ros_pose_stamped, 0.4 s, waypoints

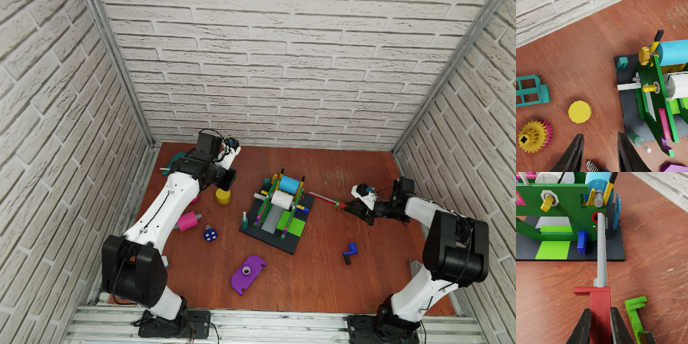R 368 -251 102, 35 77 -53, 92 -40 3, 19. L 393 174 229, 54 -31 -79, -50 -87 0, 32. Camera -111 93 905, 61 -2 -79, 2 -100 4
right_pose: {position: {x: 0.3684, y: -0.2506, z: 0.1017}, orientation: {x: -0.727, y: -0.486, z: -0.411, w: 0.257}}
right_gripper: {position: 0.0193}
left_pose: {position: {x: 0.3933, y: 0.1739, z: 0.2286}, orientation: {x: 0.913, y: -0.244, z: 0.316, w: 0.085}}
left_gripper: {position: 0.0319}

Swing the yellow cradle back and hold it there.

right_pose: {position: {x: 0.3694, y: -0.2415, z: 0.0863}, orientation: {x: -0.740, y: -0.475, z: -0.397, w: 0.262}}
right_gripper: {position: 0.0070}
left_pose: {position: {x: 0.4272, y: 0.1253, z: 0.2226}, orientation: {x: 0.912, y: -0.217, z: 0.340, w: 0.074}}
left_gripper: {position: 0.0315}
